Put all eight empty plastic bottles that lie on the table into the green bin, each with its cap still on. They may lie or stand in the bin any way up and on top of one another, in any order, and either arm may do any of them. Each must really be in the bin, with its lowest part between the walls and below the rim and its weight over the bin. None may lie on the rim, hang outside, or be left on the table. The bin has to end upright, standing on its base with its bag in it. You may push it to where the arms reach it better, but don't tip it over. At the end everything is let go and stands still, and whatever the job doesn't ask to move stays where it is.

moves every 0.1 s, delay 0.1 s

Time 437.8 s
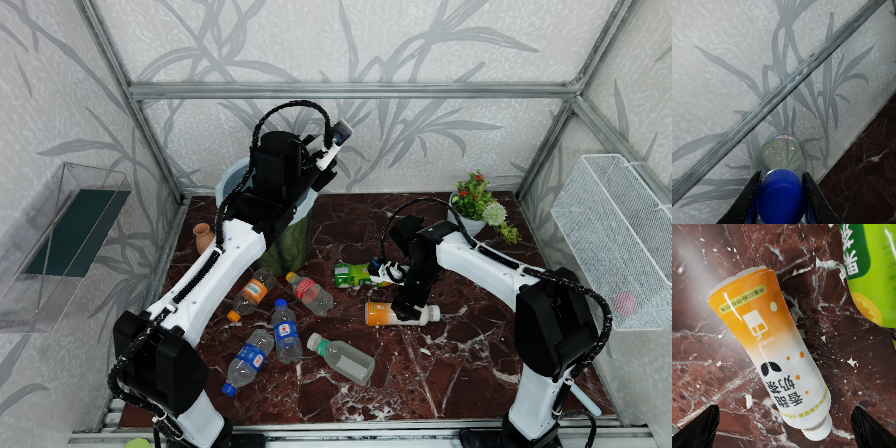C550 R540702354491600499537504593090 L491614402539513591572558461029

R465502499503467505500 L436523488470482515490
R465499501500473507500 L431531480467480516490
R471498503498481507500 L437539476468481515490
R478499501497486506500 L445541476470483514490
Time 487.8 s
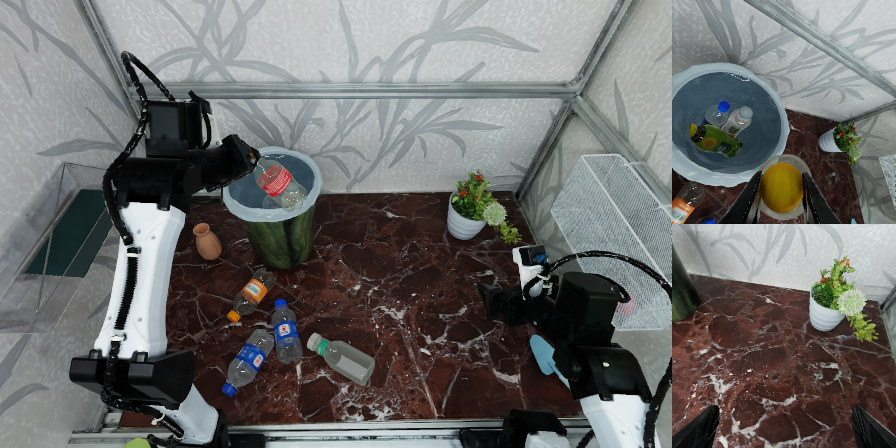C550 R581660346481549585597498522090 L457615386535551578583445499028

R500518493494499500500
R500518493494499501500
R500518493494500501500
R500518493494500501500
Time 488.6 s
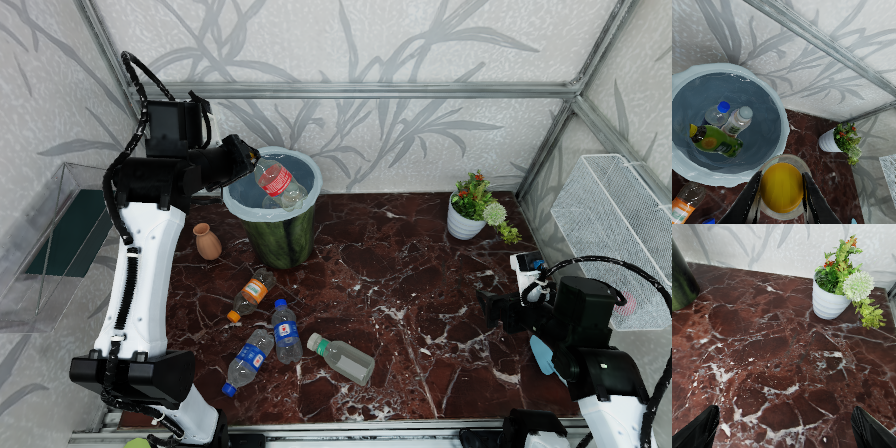C550 R581665344481554582597500523090 L457615386535551578584445499028

hold
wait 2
L497496507502500501507
L494492515505500501500
L489494529508500505500
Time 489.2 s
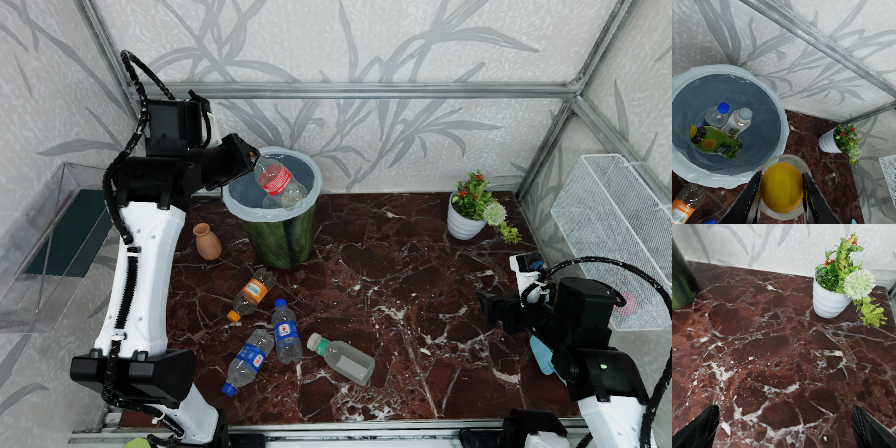C550 R581665343481554582597500523090 L456614387535550579584445498028

L486499539509500508500
L487512544507501513500
L489523545505501516500
L494542540500504519500
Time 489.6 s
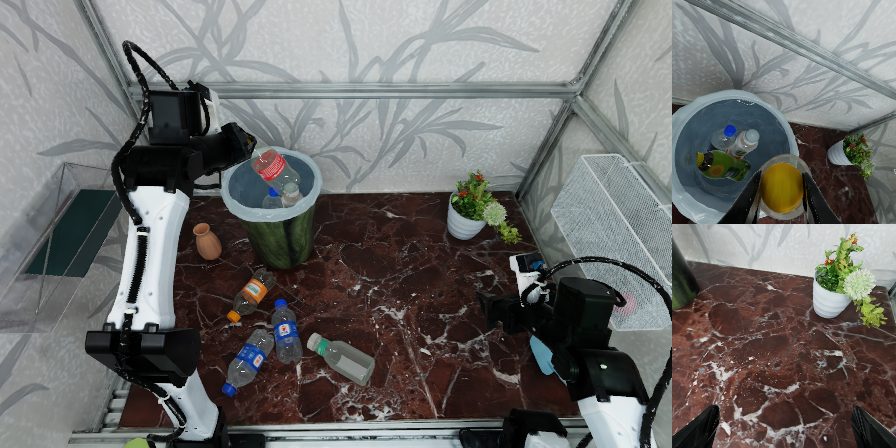C550 R581665343481554582597500523090 L453616399532548581587451494028

L498553536497505522500
L507564531493507522500
L515572527489508522500
L524573524487507516500
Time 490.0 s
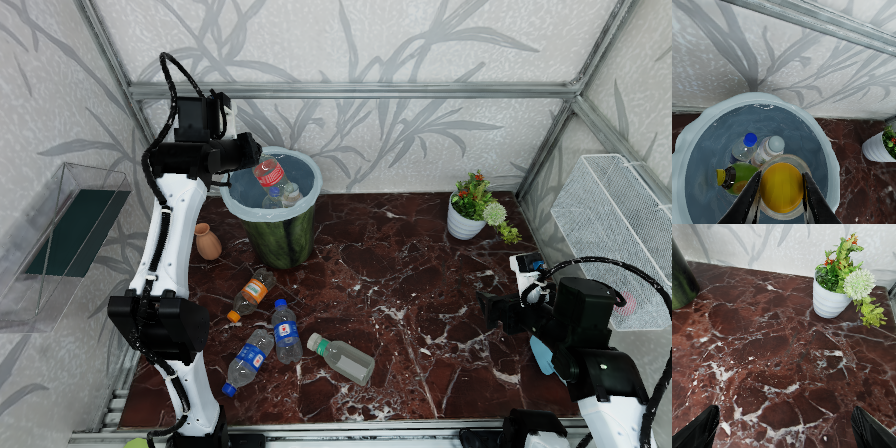C550 R581665343481554582597500523090 L452629409528555579593466491028

L528569522487504511500
L522552518490500506500
L517536515494497503500
L508525509498496501500
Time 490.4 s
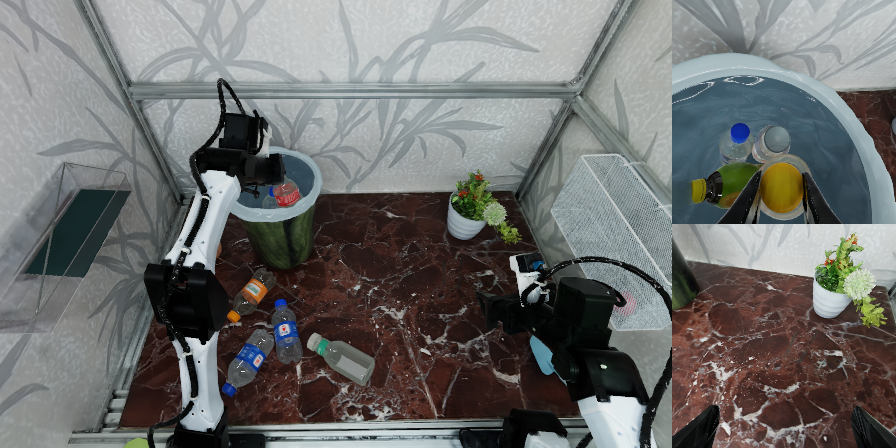C550 R581665343481554582597500523090 L462654418526570567596476488028

L502522505500496500500
L499521502500496500500
L498516499501497500500
L499502499503497500500
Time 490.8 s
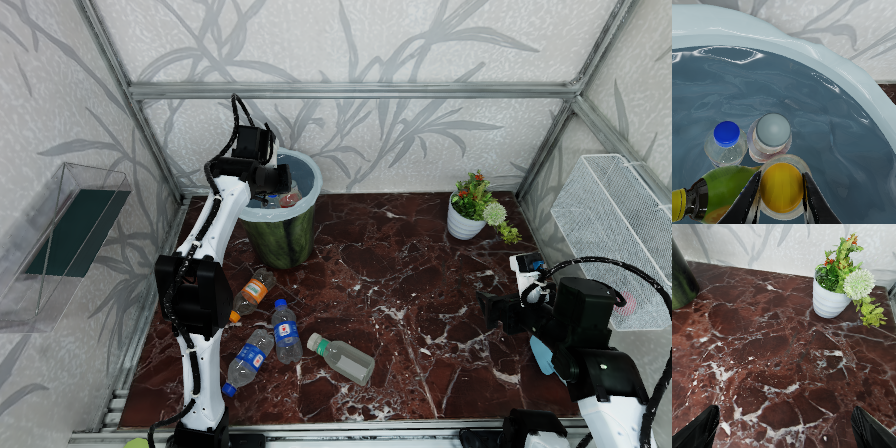C550 R581665343481554582597500523090 L463665421525572564596476490028

L498499496503498501500
L497499494
L497499493
L496499493
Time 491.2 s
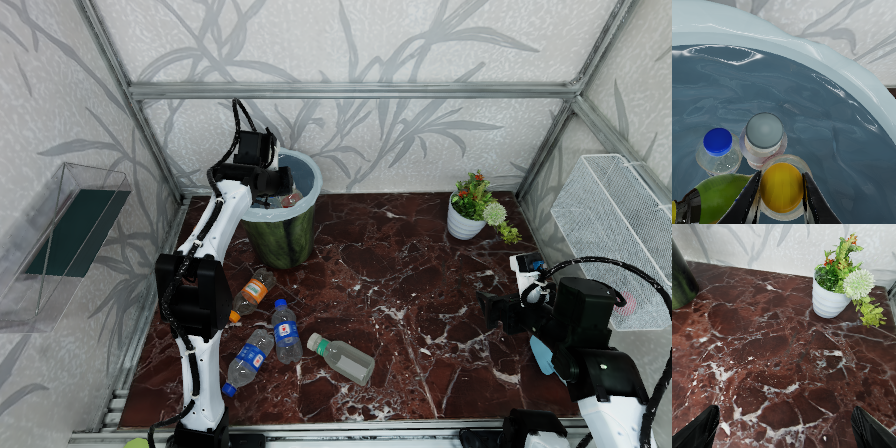C550 R581665344481554582597500523090 L464666422526570567596475489028

L496498492499497502500
L496498492499497502515
L496498491499497502515
L496498491499498502510
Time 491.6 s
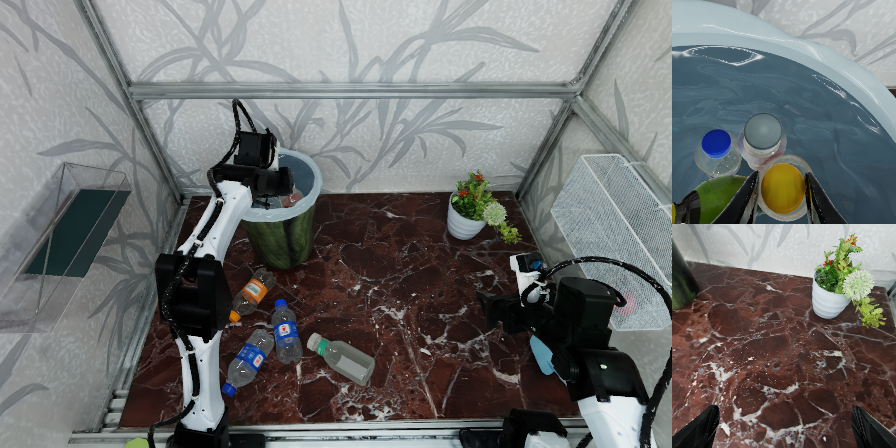C550 R581665344481554582597500523090 L464667422525570567596475490037

L498494493
L500480495
L501472496
L501463493501498500500
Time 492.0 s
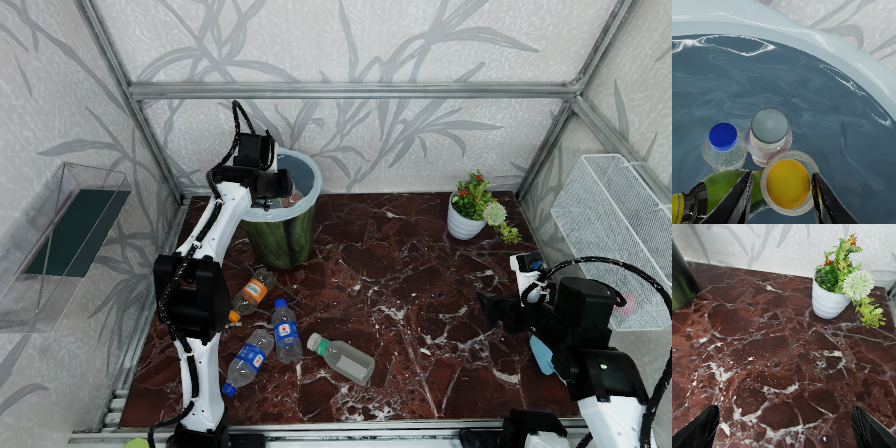C550 R581665344481554582597500523090 L463666420523571567597477491042

L500459489501496501500
L498467469498493504500
L495470451496490506500
L492471432496488507500
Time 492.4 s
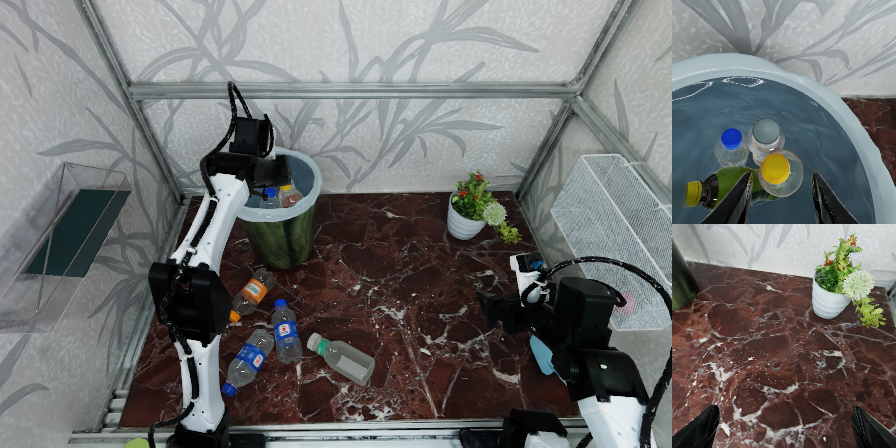C550 R581665344481554582597500523090 L463654419520568570597478493042

L488474422496487508500
L485493422493487507500
L485510427491487506500
L486538434487487505500
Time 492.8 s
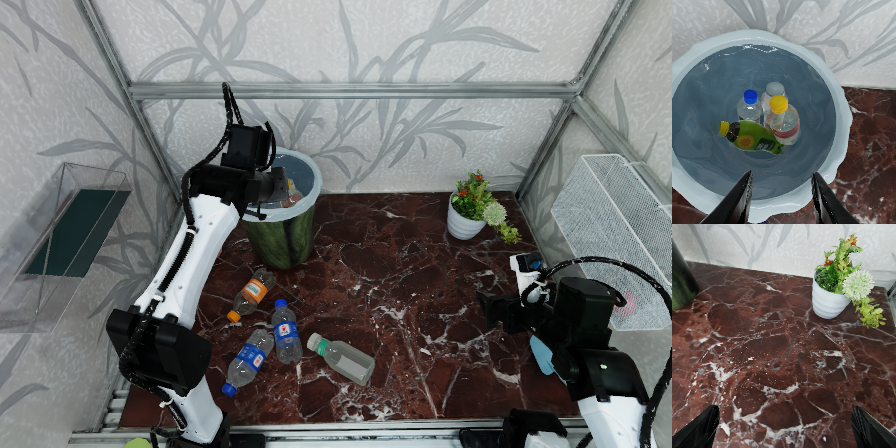C550 R581665344481554582597500523090 L462642392508570571599485503042

L488556439485488505500
L490570446484488503500
L492574453484489502500
L494576462485489501524
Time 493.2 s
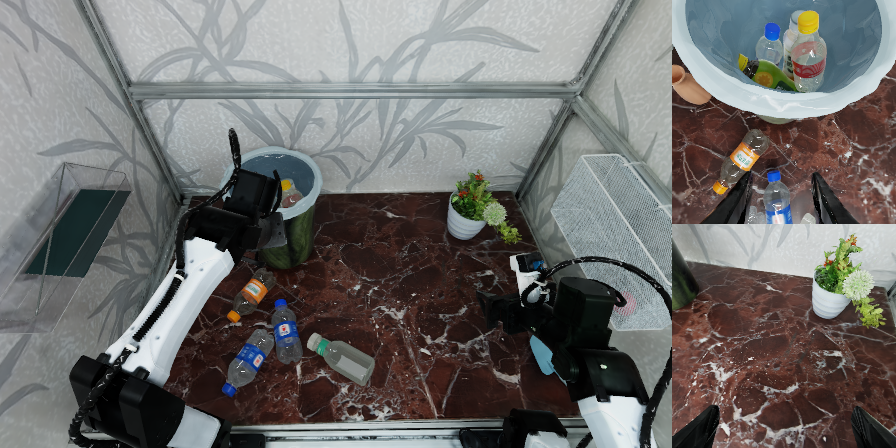C550 R581665344481554582597500523090 L459657370499579561599491514042

L496576469487490500524
L498578478486491500513
L499579484485492500500
L502570496485494500500
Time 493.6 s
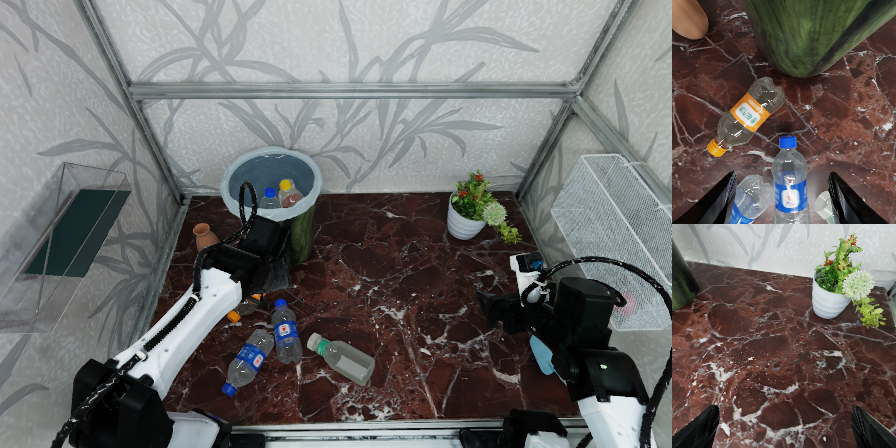C550 R581665344481554582597500523090 L458679358494588548597495522065

L504568504484496500500
L504555507485497500500
L503543506488498499500
L501529503491498499500
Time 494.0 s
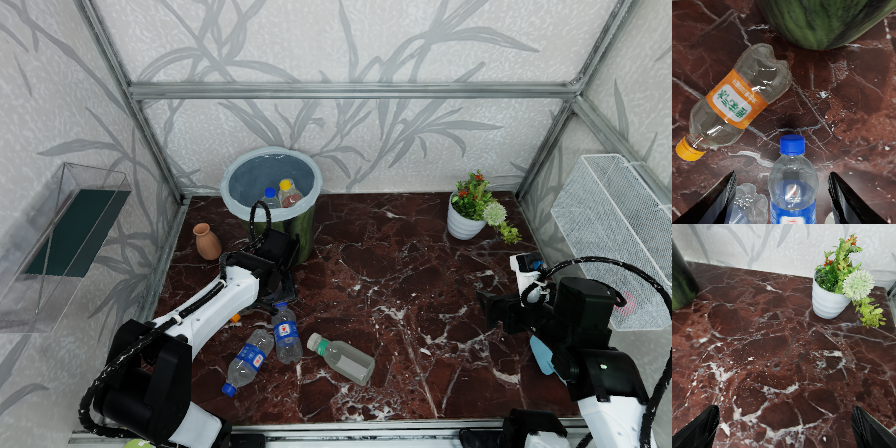C550 R581665344481554582597500523090 L459699358491593535596499526065

L501522501492499499500
L500518499493499500500
L499515497493499500500
L499513497493499500500
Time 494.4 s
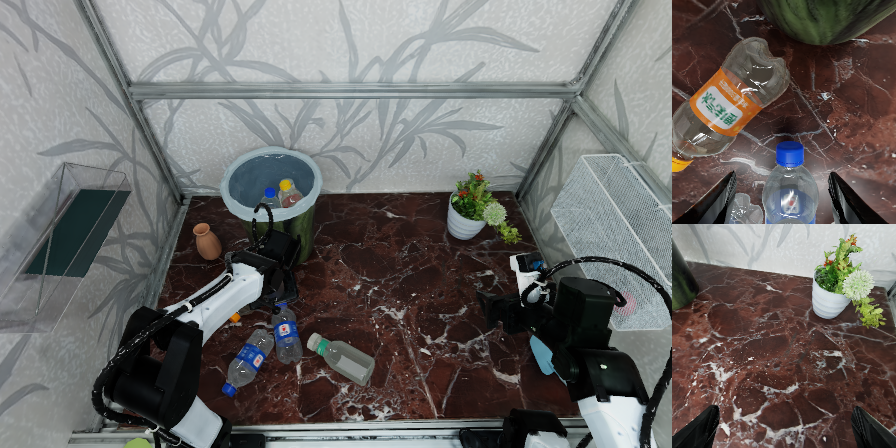C550 R581665344481554582597500523090 L459702360492594533596498527066

L499513496493499500500
L499512496493499501500
L498512496493499501500
L498511496494499501500
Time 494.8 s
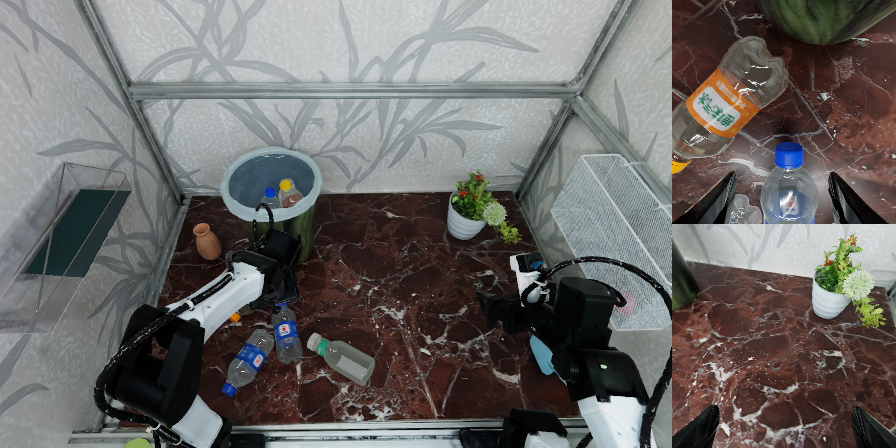C550 R581665344481554582597500523090 L459703360492594532596499527066

L498507495496499501500
L499503496
L499501497
hold
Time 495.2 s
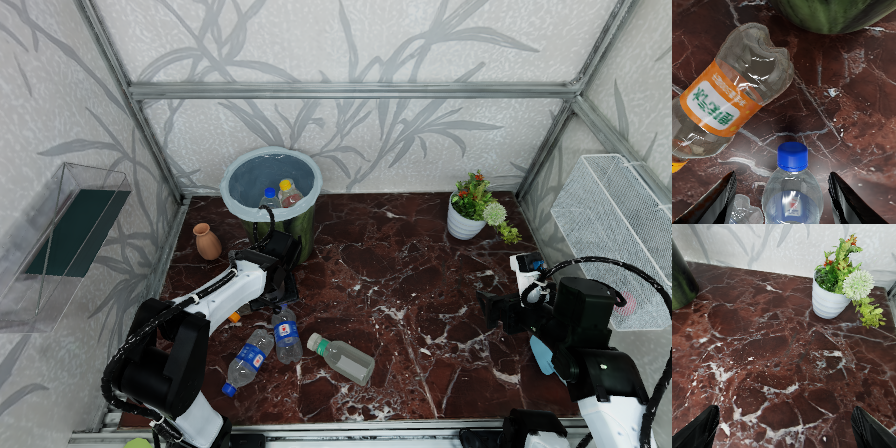C550 R581665344481554582597500523090 L459705359492596528596500528066

hold
hold
hold
L504507502502499500500
L507515503505498500500
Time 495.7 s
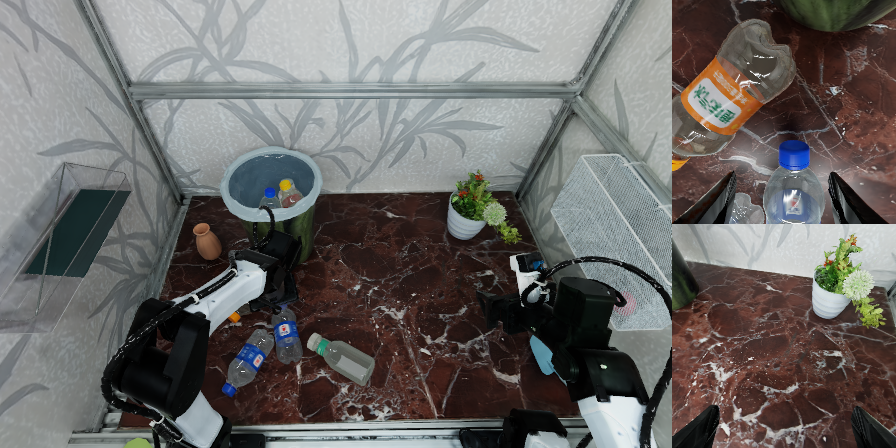C550 R581665344481554582597500523090 L459705359491596528596501528066

L507526505504500500500
L505535505503503502500
L501532508502503502500
L500526509503503502500
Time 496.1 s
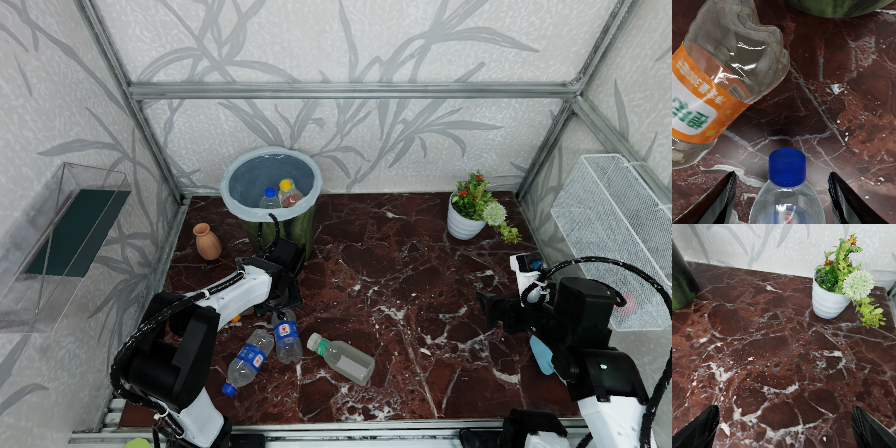C550 R581665344481554582597500523090 L460713359492596528596500529066

L499516509504502501500
L498512508504502501500
L498510505503501501500
L498509503502501502500
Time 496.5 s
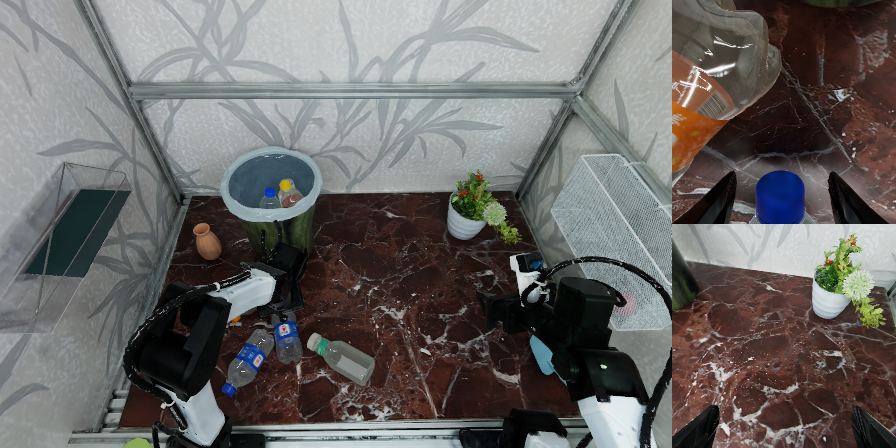C550 R581665344481554582597500523090 L461718361492595529596499527066

L497507501502501502482
L496505500502501502482
L496504500501501502490
L496503500
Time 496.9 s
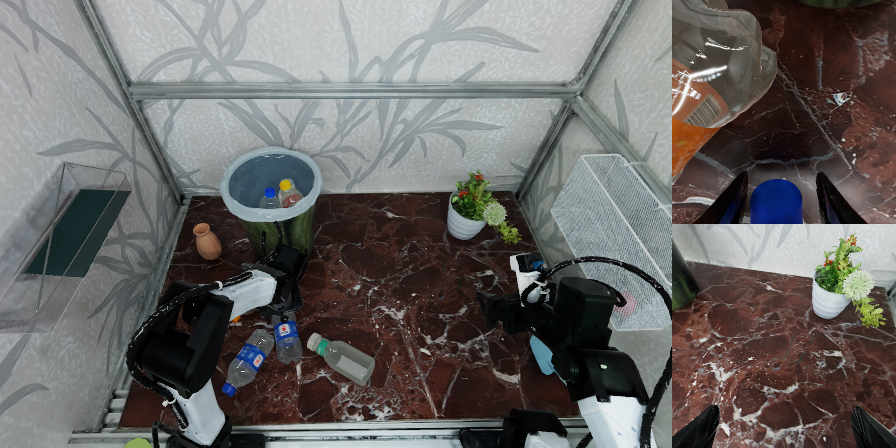C550 R581665344481554582597500523090 L461719362493595530596499527049

L496503500501501502477
L496503500501501502477
L497503499501501502487
L497502499
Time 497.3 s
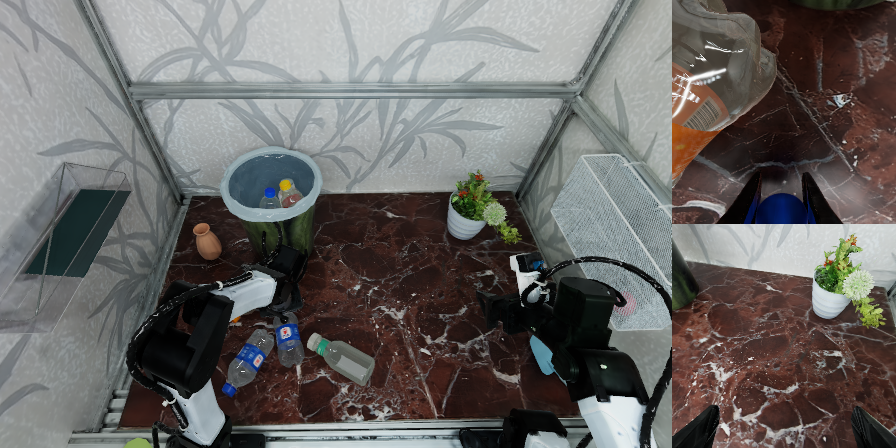C550 R581665344481554582597500523090 L461720362493595531596499526029

L497502498500500501471
L497502498500500501471
L497493497499500501472
L497485497
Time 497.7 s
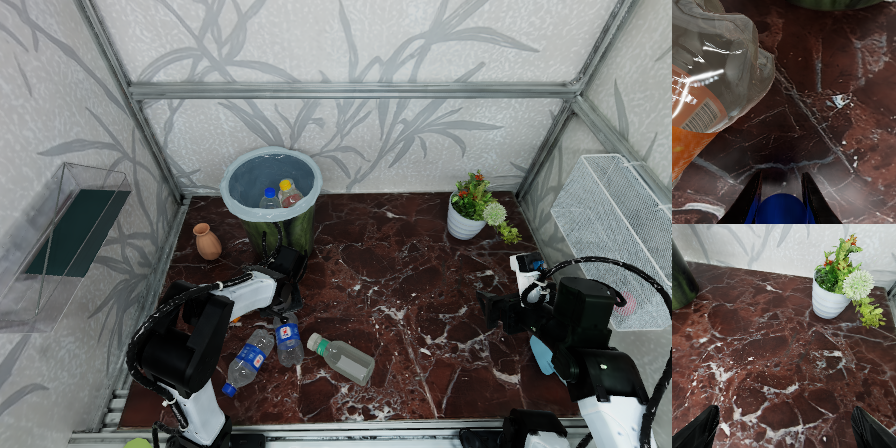C550 R581665344481554582597500523090 L461720362493595532597499526029

L499474496502499500490
L502463496505499498490
L508445496511499495490
L511434494514498492490
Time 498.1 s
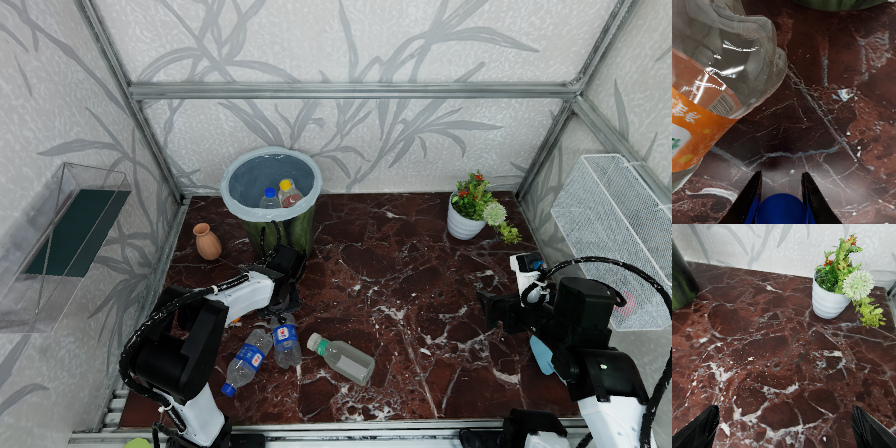C550 R581665344481554582597500523090 L460715361491594533597500526029

L512423493515498490490
L511418493514497489490
L509414503511497489490
L510410514510498489490
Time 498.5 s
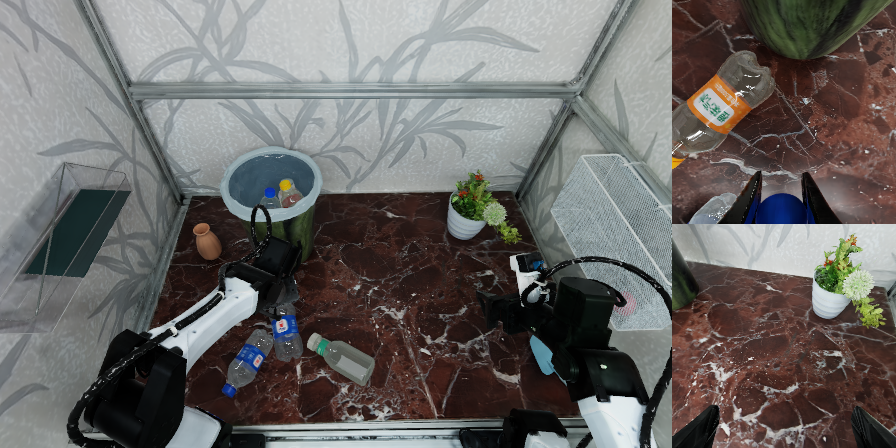C550 R581665344481554582597500523090 L462694360497588547596489526029

L509412523507499489490
L507418526504500489490
L505427532501502489490
L507435535500504489490
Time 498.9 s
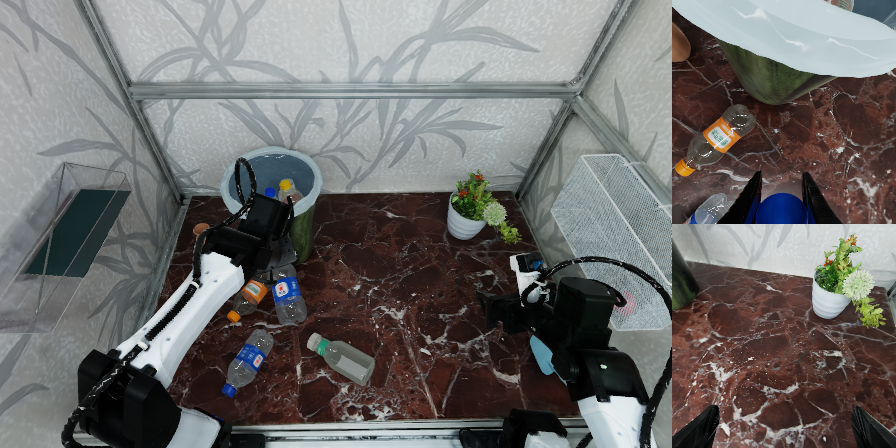C550 R581665344481554582597500523090 L464665370503581558594477527029

L507443539500506488490
L508446542502507488490
L508456539503507488490
L509466535503508488490
